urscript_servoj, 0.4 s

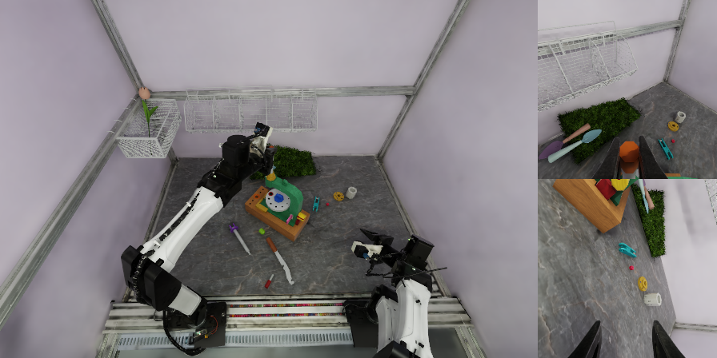R joints -31 33 17 -28 -54 -99, 221 -284 129, 78 45 -43, 57 -25 78, 42. L joints -35 87 89 -16 5 2, 412 42 390, 78 -57 -26, -59 -81 1, 14. Camera -113 59 888, 63 -1 -78, -2 -100 0
servoj([-0.5461, 0.5837, 0.2915, -0.4917, -0.9476, -1.7329]) # right
rq_move(137) # right
servoj([-0.6172, 1.5150, 1.5555, -0.2832, 0.0838, 0.0292]) # left
rq_move(216) # left

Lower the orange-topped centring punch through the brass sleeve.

rq_move(136) # right
servoj([-0.6161, 1.4903, 1.4848, -0.2239, 0.0825, 0.0172]) # left
rq_move(219) # left
